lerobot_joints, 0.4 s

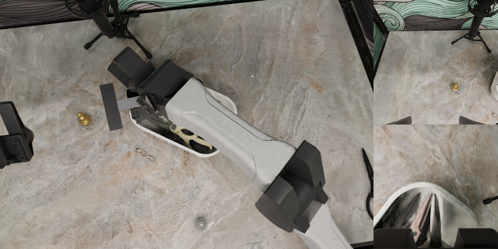R joints 42 141 135 -63 7 -56, 439 9 75, 34 14 -93, 93 9 36, 14. L joints -1 72 70 -40 -1 0, 336 302 215, 74 1 -67, 0 -100 -1, 74. Camera 139 6 735, 33 -5 -94, -14 -99 0
{"right_j1.pos": 41.6, "right_j2.pos": 141.2, "right_j3.pos": 134.9, "right_j4.pos": -63.4, "right_j5.pos": 7.1, "right_j6.pos": -56.1, "right_grip.pos": 19, "left_j1.pos": -0.6, "left_j2.pos": 71.8, "left_j3.pos": 70.2, "left_j4.pos": -40.4, "left_j5.pos": -0.8, "left_j6.pos": 0.0, "left_grip.pos": 100}

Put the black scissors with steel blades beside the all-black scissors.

{"right_j1.pos": 40.7, "right_j2.pos": 123.6, "right_j3.pos": 118.7, "right_j4.pos": -55.9, "right_j5.pos": 7.6, "right_j6.pos": -51.8, "right_grip.pos": 0, "left_j1.pos": -0.6, "left_j2.pos": 71.8, "left_j3.pos": 70.2, "left_j4.pos": -40.4, "left_j5.pos": -0.8, "left_j6.pos": 0.0, "left_grip.pos": 100}
